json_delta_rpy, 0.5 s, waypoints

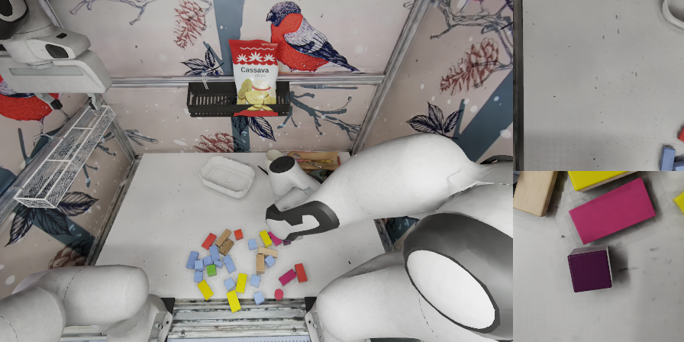R 274 -185 156, -4 -21 -98, 99 9 -6, 48. L 342 354 578, -3 0 -100, -1 -100 0, 77. Camera -120 -58 881, 65 0 -76, -1 -100 0

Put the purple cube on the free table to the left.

{"right": {"position": {"x": -5.7, "y": 7.5, "z": -17.8}, "rotation": {"roll": -0.9, "pitch": 0.6, "yaw": 8.4}, "grip": 0.60}, "left": {"position": {"x": -2.2, "y": -0.9, "z": 0.0}, "rotation": {"roll": 0.0, "pitch": -0.3, "yaw": 0.0}, "grip": 1.00}}
